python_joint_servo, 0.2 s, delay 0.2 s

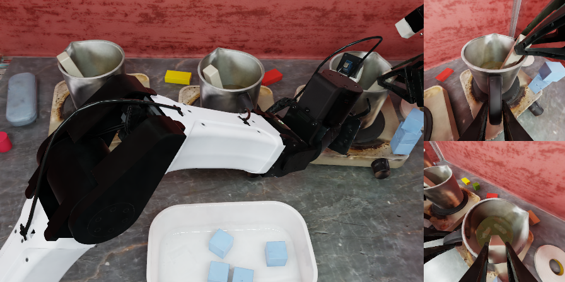R joints -12 100 69 -15 -40 -35, 460 -296 170, 66 51 -55, 63 -78 3, 23. L joints -55 136 100 10 -19 -9, 414 -205 124, 75 -53 -40, -57 -82 1, 18. Camera -85 29 599, 67 -2 -74, 0 -100 2
right.servo_j([-0.218, 1.750, 1.211, -0.256, -0.705, -0.611])
right.gripper.move(0.023)
left.servo_j([-0.967, 2.368, 1.752, 0.183, -0.328, -0.161])
left.gripper.move(0.018)

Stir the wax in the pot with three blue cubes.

right.servo_j([-0.165, 1.901, 1.529, -0.561, -0.587, -0.646])
right.gripper.move(0.000)
left.servo_j([-0.967, 2.368, 1.749, 0.189, -0.328, -0.159])
left.gripper.move(0.000)
